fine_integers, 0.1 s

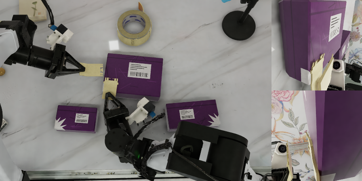R 273 75 62, 93 31 -17, -19 4 -98, 10. L 348 154 105, -9 -88 -47, -5 -47 88, 1. Camera -1 5 851, 35 -1 -94, -2 -100 0
27345,7514,6227,-14244,11340,-8305,1022,34757,15422,10458,20552,-1043,-663,143

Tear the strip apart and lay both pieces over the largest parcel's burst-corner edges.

26932,7666,6312,-14261,11358,-8324,2918,34756,15426,10451,20545,-1033,-677,0
